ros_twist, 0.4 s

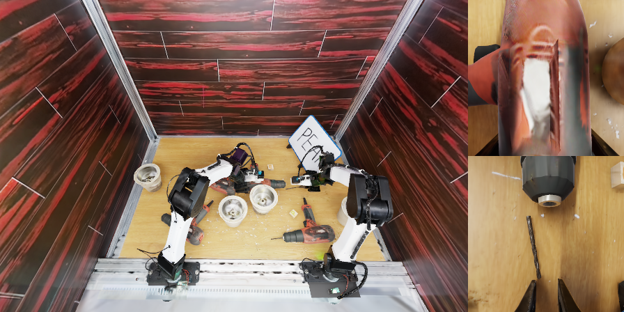R 385 -272 26, 29 42 -86, 94 2 33, 22. L 377 0 34, 8 -44 -89, -100 -1 -9, 67. Camera -134 62 897, 63 0 -78, 0 -100 -1

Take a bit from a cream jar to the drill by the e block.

right_twist: {linear: {x: -0.007, y: 0.016, z: 0.022}, angular: {x: -0.32, y: 0.36, z: 0.13}}
right_gripper: {position: 0.017}
left_twist: {linear: {x: 0.000, y: 0.000, z: 0.000}, angular: {x: 0.00, y: 0.00, z: 0.00}}
left_gripper: {position: 0.027}
